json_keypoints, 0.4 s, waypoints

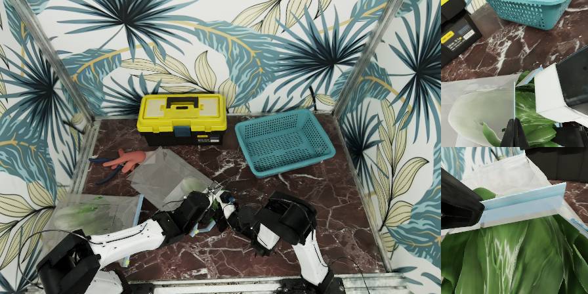R 279 20 44, 59 77 -24, 74 -63 -23, 24. L 279 31 120, 69 -36 -63, -62 -74 -26, 1. Camera -97 2 996, 56 -2 -83, -3 -100 1
{"right": {"points": [208.7, -72.8, 73.0, 262.8, 33.9, 49.4, 295.5, 5.9, 39.1]}, "left": {"points": [196.0, 73.8, 195.0, 272.5, 22.7, 117.2, 285.6, 38.3, 122.7]}}

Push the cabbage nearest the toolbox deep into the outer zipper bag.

{"right": {"points": [231.5, -57.9, 78.1, 289.7, 48.6, 65.7, 322.3, 20.7, 56.4]}, "left": {"points": [186.8, 65.6, 193.6, 254.7, 5.7, 114.2, 268.7, 19.4, 118.4]}}
